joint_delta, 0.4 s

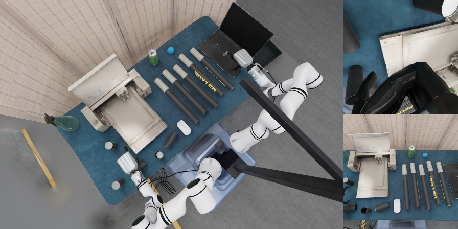R joints 9 -59 9 -101 -74 79 -7, 374 -417 223, 44 51 -74, 88 -10 46, 91, tips -29 75 133, -36 155 138, -36 83 85, -46 84 66, -63 80 59. L joints -9 -64 -2 -99 81 79 11, 335 381 172, 35 -39 -85, 92 -3 39, 87, tips 9 76 133, 20 152 143, 23 80 81, 36 84 68, 53 80 60. Camera 188 199 1258, 15 -13 -98, -65 -76 0

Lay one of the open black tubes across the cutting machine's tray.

R604567564400762393419496 L518540531471471465529497
